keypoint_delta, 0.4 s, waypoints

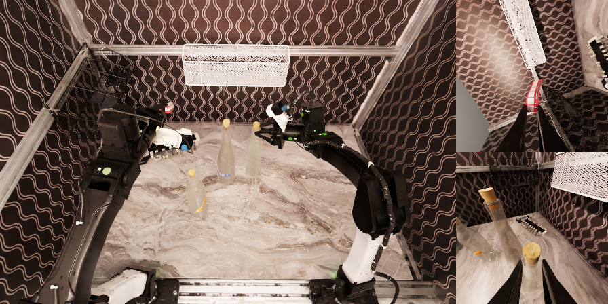R 114 632 588, -90 27 34, 36 4 93, 29. L -181 450 489, 17 20 97, -36 92 -13, 18. Camera 892, 0 79 62, 100 0 0

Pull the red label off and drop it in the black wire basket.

R498513504492498482512497528 L434454558403535472385565484
